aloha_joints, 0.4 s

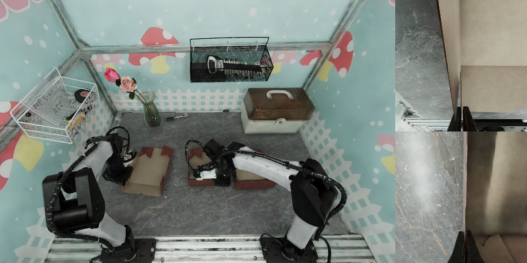R joints 45 106 77 -56 -4 -47, 246 -48 66, 1 11 -99, 100 1 1, 1. L joints 11 96 65 -69 -7 20, 237 371 71, -20 7 -98, -14 -99 -4, 1. Camera -52 41 797, 62 0 -78, -1 -100 0
[0.199, 1.673, 1.141, -1.213, -0.117, 0.343, 0.02, 0.782, 1.848, 1.341, -0.985, -0.073, -0.813, 0.01]

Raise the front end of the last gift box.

[0.201, 1.679, 1.148, -1.228, -0.123, 0.336, 0.00, 0.783, 1.849, 1.331, -0.988, -0.071, -0.815, 0.00]
